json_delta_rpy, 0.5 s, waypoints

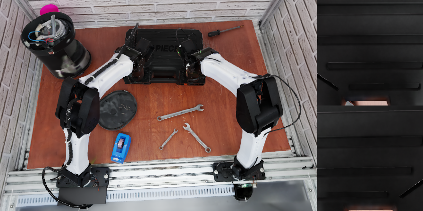R 385 -141 59, 18 -1 -98, -5 -100 0, 55. L 398 85 60, 18 -1 -98, -5 -100 0, 57. Camera -21 19 856, 35 -2 -94, -4 -100 1

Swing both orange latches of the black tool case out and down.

{"right": {"position": {"x": 0.1, "y": 0.2, "z": 0.3}, "rotation": {"roll": 0.1, "pitch": 0.5, "yaw": 0.1}, "grip": 0.00}, "left": {"position": {"x": 0.0, "y": 0.6, "z": -0.1}, "rotation": {"roll": 0.1, "pitch": 0.1, "yaw": 0.0}, "grip": 0.00}}
